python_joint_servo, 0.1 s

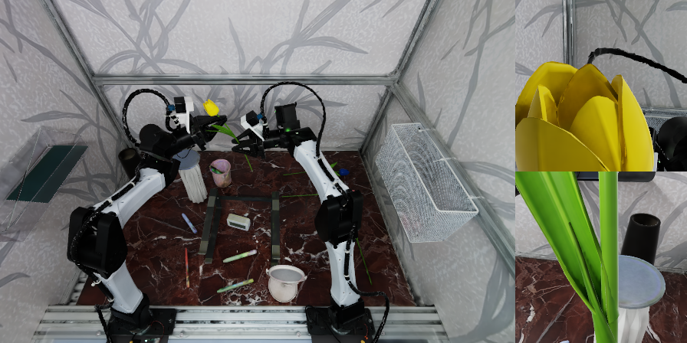R joints 19 125 128 -38 -70 -36, 439 16 341, -4 98 -18, 100 6 7, 29. L joints -15 102 85 49 51 -26, 431 47 449, 31 -90 30, -95 -32 3, 1. Camera -119 -54 885, 64 0 -77, 0 -100 0
right.servo_j([0.335, 2.187, 2.242, -0.656, -1.226, -0.637])
right.gripper.move(0.029)
left.servo_j([-0.263, 1.789, 1.477, 0.847, 0.895, -0.456])
left.gripper.move(0.001)

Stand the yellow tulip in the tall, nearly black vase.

right.servo_j([0.273, 2.174, 2.285, -0.884, -1.244, -0.800])
right.gripper.move(0.030)
left.servo_j([-0.254, 1.779, 1.488, 0.803, 0.874, -0.439])
left.gripper.move(0.000)
